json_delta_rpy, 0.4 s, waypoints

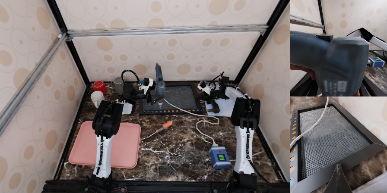R 568 -248 33, 32 74 -59, 91 -40 -1, 0. L 459 23 219, 12 -99 10, -99 -13 -7, 77. Camera -143 84 877, 65 3 -76, 2 -100 -3

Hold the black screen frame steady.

{"right": {"position": {"x": -3.6, "y": -2.1, "z": -11.9}, "rotation": {"roll": -2.0, "pitch": 2.0, "yaw": -0.5}}, "left": {"position": {"x": 8.3, "y": -19.9, "z": -16.0}, "rotation": {"roll": 0.3, "pitch": 2.8, "yaw": 1.3}, "grip": 0.38}}
